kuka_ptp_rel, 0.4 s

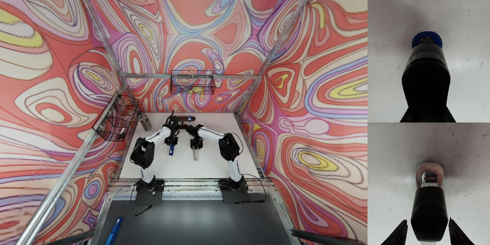R joints 41 123 96 -70 -7 40, 275 -44 46, -17 1 -99, -1 -100 -1, 52. L joints -27 103 76 -63 -1 -20, 293 161 77, -1 0 -100, -10 -99 0, 24. Camera -108 64 896, 62 0 -78, 0 -100 0

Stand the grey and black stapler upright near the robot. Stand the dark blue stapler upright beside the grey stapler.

R: PTP_REL {A1 -1.72, A2 -2.02, A3 7.09, A4 -8.91, A5 -0.10, A6 -0.53}
R: GRIP(51.9)
L: PTP_REL {A1 -2.84, A2 0.66, A3 0.78, A4 -0.02, A5 0.11, A6 -3.03}
L: GRIP(0.0)
